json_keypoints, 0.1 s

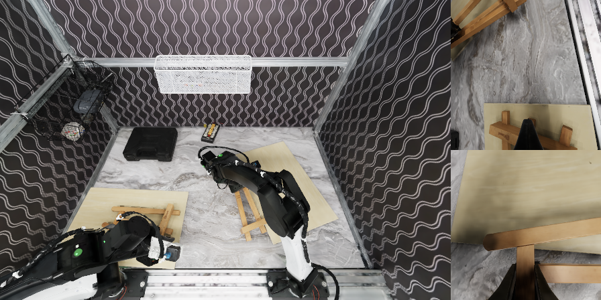R 361 -136 80, 37 -49 -79, -91 -37 -19, 18. L 107 115 139, 32 -55 -77, -88 13 -46, 0. Camera -56 -62 800, 63 0 -78, 0 -100 0
{"right": {"points": [317.1, -76.8, 174.3, 378.4, -128.7, 83.1, 343.8, -142.9, 75.9]}, "left": {"points": [68.7, 180.4, 232.0, 98.4, 115.8, 134.8, 116.0, 113.3, 143.9]}}

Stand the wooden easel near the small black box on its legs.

{"right": {"points": [292.2, -70.5, 247.4, 364.4, -110.2, 159.2, 343.9, -122.2, 151.4]}, "left": {"points": [68.6, 180.6, 232.2, 98.5, 115.8, 135.2, 116.1, 113.4, 144.3]}}
